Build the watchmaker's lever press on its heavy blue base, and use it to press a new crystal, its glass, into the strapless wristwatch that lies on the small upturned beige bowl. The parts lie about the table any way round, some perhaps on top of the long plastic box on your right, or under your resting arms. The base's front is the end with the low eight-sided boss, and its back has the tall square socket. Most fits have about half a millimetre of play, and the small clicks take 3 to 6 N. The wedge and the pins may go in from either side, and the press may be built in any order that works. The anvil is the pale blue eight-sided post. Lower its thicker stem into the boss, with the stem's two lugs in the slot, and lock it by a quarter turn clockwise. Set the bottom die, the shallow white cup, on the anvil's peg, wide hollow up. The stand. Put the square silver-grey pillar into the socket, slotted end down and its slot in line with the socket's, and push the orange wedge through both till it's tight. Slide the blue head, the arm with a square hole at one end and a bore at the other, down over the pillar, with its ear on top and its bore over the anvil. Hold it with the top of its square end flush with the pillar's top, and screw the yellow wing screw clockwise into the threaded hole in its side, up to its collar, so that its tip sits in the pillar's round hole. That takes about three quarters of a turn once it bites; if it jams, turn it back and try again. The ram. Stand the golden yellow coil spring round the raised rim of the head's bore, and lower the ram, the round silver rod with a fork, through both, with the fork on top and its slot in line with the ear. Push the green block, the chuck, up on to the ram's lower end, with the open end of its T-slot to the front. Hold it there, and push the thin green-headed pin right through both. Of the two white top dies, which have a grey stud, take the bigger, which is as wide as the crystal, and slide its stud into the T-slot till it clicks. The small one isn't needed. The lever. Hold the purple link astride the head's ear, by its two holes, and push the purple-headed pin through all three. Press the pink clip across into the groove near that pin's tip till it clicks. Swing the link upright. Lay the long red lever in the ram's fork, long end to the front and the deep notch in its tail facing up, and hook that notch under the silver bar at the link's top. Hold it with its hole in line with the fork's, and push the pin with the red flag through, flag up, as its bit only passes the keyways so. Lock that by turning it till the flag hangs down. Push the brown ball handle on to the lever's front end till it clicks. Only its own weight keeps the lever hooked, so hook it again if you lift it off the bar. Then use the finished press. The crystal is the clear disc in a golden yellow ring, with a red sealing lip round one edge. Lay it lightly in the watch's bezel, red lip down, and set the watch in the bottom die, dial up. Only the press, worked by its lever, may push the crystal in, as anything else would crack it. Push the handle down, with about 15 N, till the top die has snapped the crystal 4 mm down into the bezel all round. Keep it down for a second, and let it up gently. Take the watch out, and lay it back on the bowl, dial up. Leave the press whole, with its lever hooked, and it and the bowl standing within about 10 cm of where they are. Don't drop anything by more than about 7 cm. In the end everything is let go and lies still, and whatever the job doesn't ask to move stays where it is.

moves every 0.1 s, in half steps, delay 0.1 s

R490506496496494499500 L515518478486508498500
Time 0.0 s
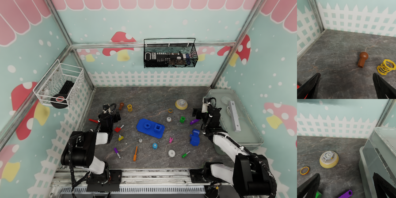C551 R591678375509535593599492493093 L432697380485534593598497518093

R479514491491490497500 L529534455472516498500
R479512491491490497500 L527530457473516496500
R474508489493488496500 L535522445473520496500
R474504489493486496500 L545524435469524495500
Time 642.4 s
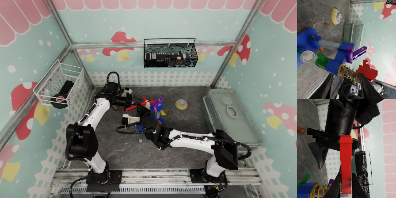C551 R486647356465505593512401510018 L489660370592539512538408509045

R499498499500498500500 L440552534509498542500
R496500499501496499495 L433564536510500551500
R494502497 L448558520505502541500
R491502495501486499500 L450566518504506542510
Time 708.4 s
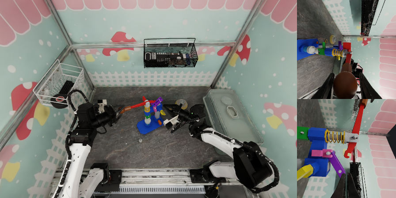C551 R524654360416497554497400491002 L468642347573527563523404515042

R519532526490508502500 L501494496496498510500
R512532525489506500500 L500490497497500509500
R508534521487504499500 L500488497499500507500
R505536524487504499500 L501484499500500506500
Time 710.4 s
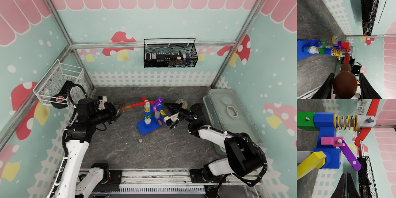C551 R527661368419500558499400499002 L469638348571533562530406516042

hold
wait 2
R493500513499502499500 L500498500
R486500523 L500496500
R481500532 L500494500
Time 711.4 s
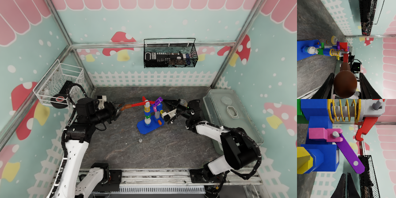C551 R525661374420502560498400500002 L469636348571532563530406515042

R482484496
R483480492
R483474489
R481468485
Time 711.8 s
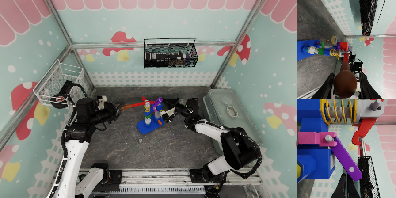C551 R522659375420503560498400502002 L469636348571533563530406515042

R481460482
R481462482
R484466482
R488476486
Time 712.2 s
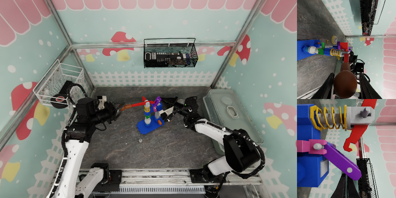C551 R520656374420503560497400502002 L469637348571533563530406516042

R488476486
R487474485
R490474485
R488472483506498503500
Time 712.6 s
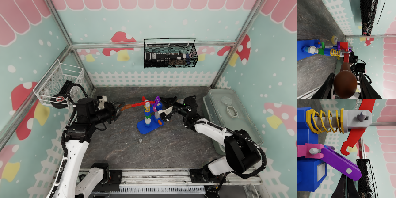C551 R518655373420505560497400503002 L469637348571533563530406516042

R488472483506498503500
R485472483507496504500
R490472485507496504500
R494474486506498503500
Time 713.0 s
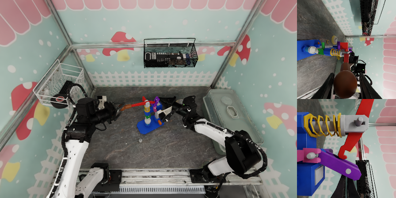C551 R517654373420504560497400503002 L469637348571533563530406516042

R495474487506498503500
R495474487506498503500
R495474487506498503500
R494478486506496503500
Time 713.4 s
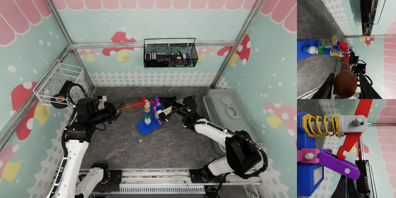C551 R517653373420504560497400503002 L469637348571533563530406516042

R494480489506498503500
R497488494
R497494497
hold
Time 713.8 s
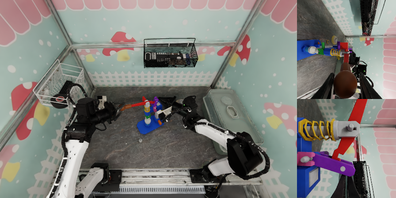C551 R516651371419502559498400501002 L469637348571533563530406516042

R500496500
hold
hold
hold
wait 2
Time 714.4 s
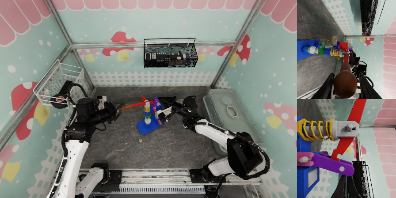C551 R516651371419502559498400501002 L469637348571533563530406516042

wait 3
R498500496
R496498493
R493498493
R493498493
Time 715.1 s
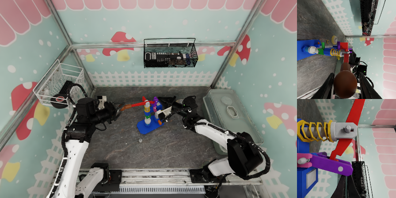C551 R516650371419501559499400500002 L469637348571533563530406516042

R493500496
R493500496
R490498496
R490498496
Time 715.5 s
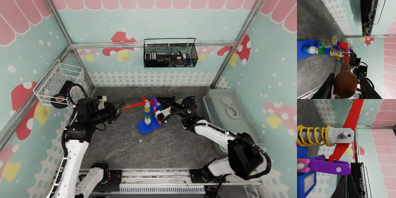C551 R514649369419500559499400499002 L469637348571533563530406516042

R490500496
R490502496
R494506497
R497506500
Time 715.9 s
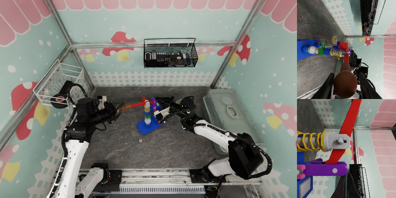C551 R512647368419499559499400498002 L469637348571533563530406516042

R501508501
R501508501
R501508501
R501508501
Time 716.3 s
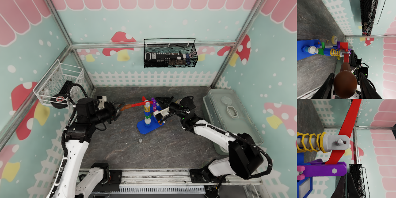C551 R512647368419500559499400499002 L469637348571533563530406516042

R501506501
R500504500
hold
hold
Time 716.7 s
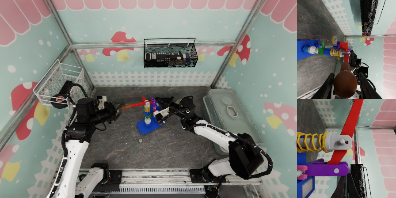C551 R512648368419502559498400500002 L469637348571533563530406516042

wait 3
R500500500 L500498500
R501500501 L501496501
R501498501 L500498500503502497500
R503498503 L500498500506500494500
L499502499508500491500
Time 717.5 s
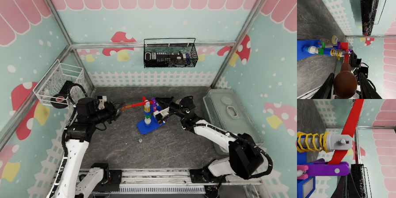C551 R512648368420502559498400501002 L469637348571533562530406516042

L498506496508500491500
L498502496510500490500
L496498499510500490500
L494498500510500490500
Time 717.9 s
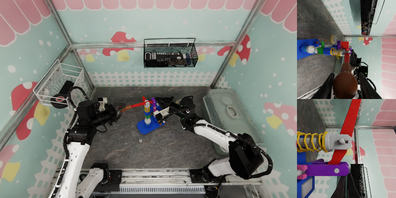C551 R512648368420502559498400500002 L469639347572530563527405515042

L494500500510500490500
L496500499511500488504
L496500499512500487500
L496500499512500487508
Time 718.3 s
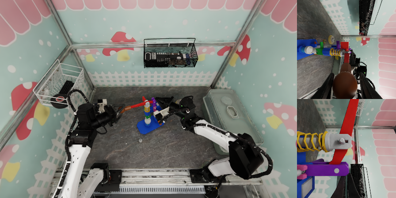C551 R512648368420502560498400500002 L469640347573525564522403513042

L496500499512500487505
L496500499512500490507
L496502499510498493505
L496502499508498494500
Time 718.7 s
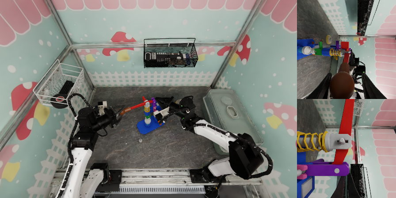C551 R512648368420502560498400500002 L469643346574519564516402510051

L494506500506498494500
L494506500
L494504500
L494500500
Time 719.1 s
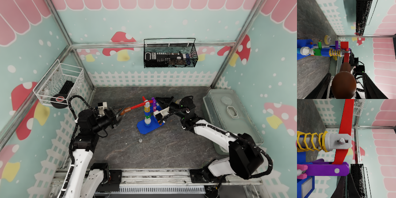C551 R512648368420502560498400500002 L468643346575515565514401508054

L494500500
L494504500
L494504500
L497504500
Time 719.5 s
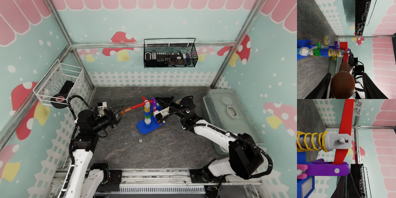C551 R512648369420502560498400500002 L468643346574515565513401507054

hold
hold
hold
R507502496499498499500 L494506486499504501506
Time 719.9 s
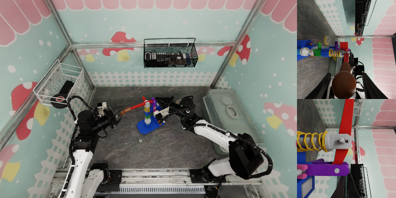C551 R512648368420502559498400500002 L468643346574514565513401507054

R514502491 L491510472497508500506
R534504482496498499500 L479510458496510502500
R550508473494498500500 L475510451494510500500
R564522470482502502500 L468506458496506502500
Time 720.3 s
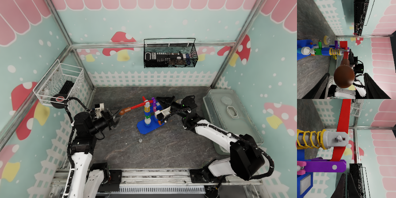C551 R513647368419501559499400499002 L465643344574513565512401505059

R566538472472504503500 L467498465499502501500
R559558482455508507500 L482494475
R555574492445510508500 L498492482
R547588506437512509500 L508490486500508503500
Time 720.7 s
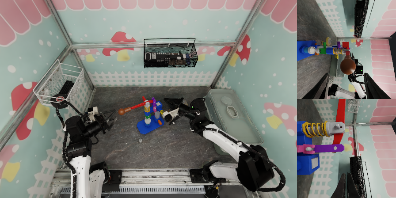C551 R525646365421502561502400506002 L458644340572513568512401507059

R541598515434514509500 L508488488501506501500
R536602520434514509540 L505488491
R532608525432514507540 L504490493
R529614530432514507538 L504490496
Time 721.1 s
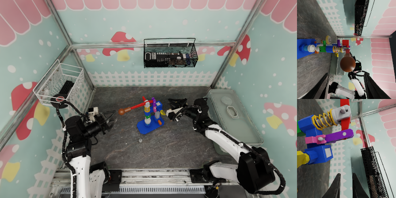C551 R532654368425513564508405529029 L458643338574513566512401506059

R529608530432514507516 L504492496
R528594532438516510509
R526586531439516511500
R526588528439518511500
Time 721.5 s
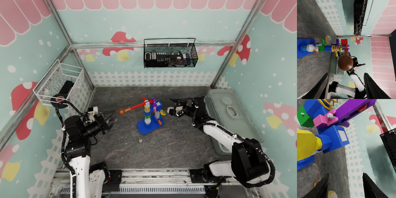C551 R536667373428528564513415551056 L459642338574513566513401505059

R527590526438518513500
R530590523438520513500
R530590521440520514500
R530590518440522514500
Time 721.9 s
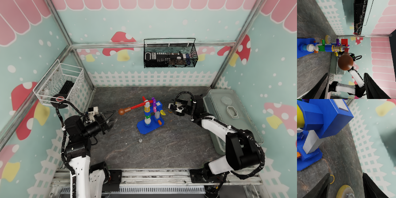C551 R541679379433541562524434571056 L459642338574513566513401506059

R529592513440522514500
R530590512440524514500
R530588509441524516500
R528586508441526516500
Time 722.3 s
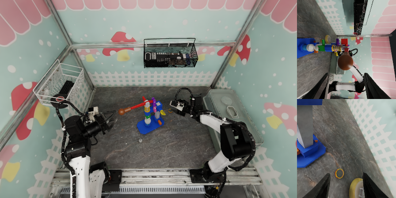C551 R546690384437552558536454581056 L459642338574513565513401506059

R528586505441528516500
R526582502442528514500
R524576501447526513500
R520564497455522510500
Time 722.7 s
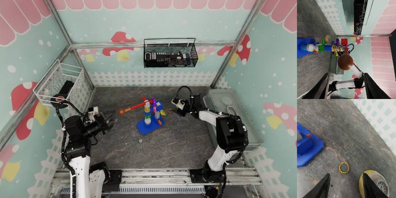C551 R549698387440559554548473584056 L459642338574513565513401506059

R514558494459520508500
R510552493463518507500
R508550494466516504500
R510548493470514502500
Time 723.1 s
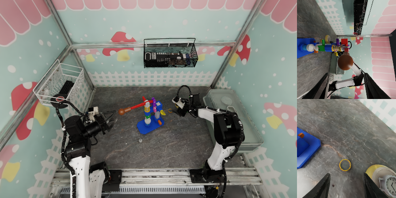C551 R551704389442565549557489582056 L459642338574513565513401506059

R505544491475512501500
R501542493479508499500
R497540494480506498500
R493538496482506496500
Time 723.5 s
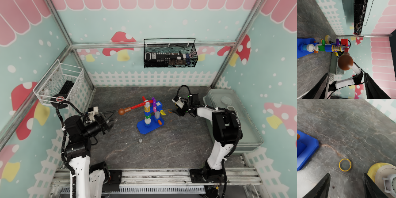C551 R551706391442567547560495580056 L459642338574513566513401506059

R494534492483504498500
R498532487484504496500
R498530484486502498500
R498530484486502498500
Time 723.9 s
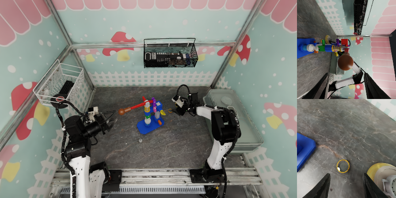C551 R551707392443567547561496579056 L459642338574513566513401506059

R498530484486502498500
R498530484486502498500
R498526484489502497500
R497518489491502497500
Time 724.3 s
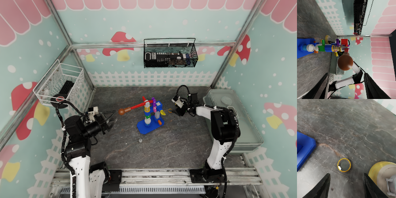C551 R551709391443569545561499579056 L459642338574513566513401506059

R500508494
R501506496
R501504499
hold
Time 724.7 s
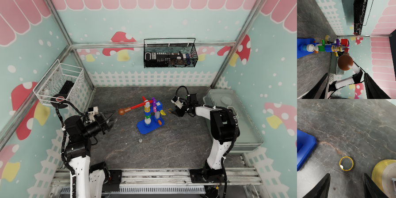C551 R551711390444571543562500579056 L459642338574513566513401506059

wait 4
R490510510
R482516519503502500500
R481516520
R481508526507502501500
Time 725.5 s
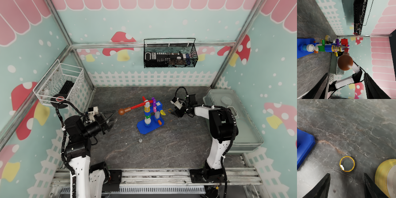C551 R550713390445572542562502578056 L459642338574513566513401506059

R484498529510500501500
R485498530510500501500
R486496526509500503500
R488496522507500501500
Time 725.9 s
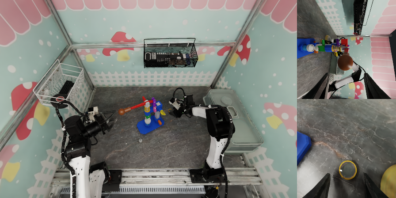C551 R548717392445572542562502578056 L459642338574513566513401506059

R488496519507500501500
R486498520507500501500
R485500519507500501500
R489496517
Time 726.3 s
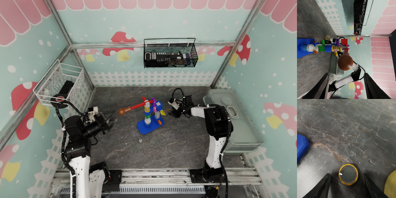C551 R546719392445572542562502578056 L459642338574513566513401506059

R492490517507500501500
R496490513
R498490514
R496490513
R496490513
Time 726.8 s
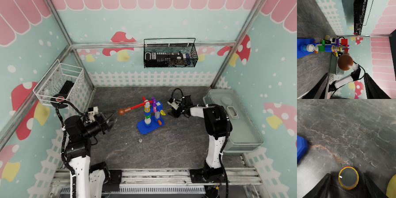C551 R545720393445572542562502578056 L459642338574513566513401506059

R497490511
R499492507
R499496504
hold
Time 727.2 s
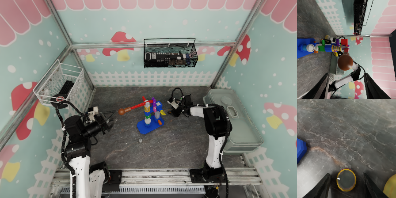C551 R545718394445571544562500578056 L459642338574513566513401506059

R500498500500500500475
R500500500500500500474
R500500500500500500485
hold
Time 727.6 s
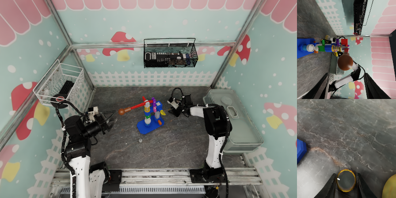C551 R545718395445571544562500578034 L459642338574513566513401506059

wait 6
R501486496496500499500
R503472494493502499500
R510454498494512497500
R516438501496520499500
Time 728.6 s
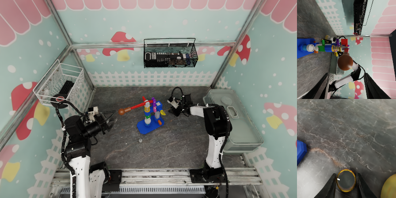C551 R545717395445571543563501578034 L459642338574513566513401506059

R537430516499532499500
R555426535501540499500
R549442533501534499500
R562452534500534500500
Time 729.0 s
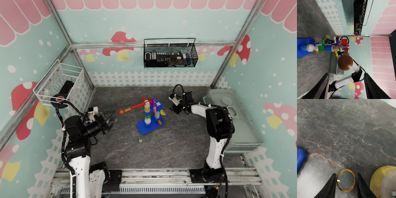C551 R548711398452573549572501570034 L459642338574513566513401506059

R576456534499534499500
R574454532500532500500
R577444538503532500500
R574444535503534500500
